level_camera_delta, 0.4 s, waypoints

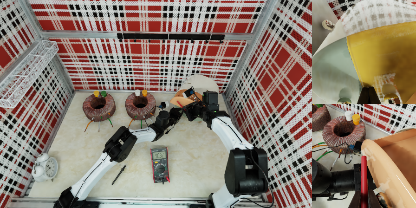R 157 674 554, -51 57 64, 79 2 61, 8. L 172 782 639, 73 0 69, 10 -99 -11, 0. Camera 887, 1 76 66, 100 -1 0

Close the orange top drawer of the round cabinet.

R529511544499500498492 L474486476500500500500
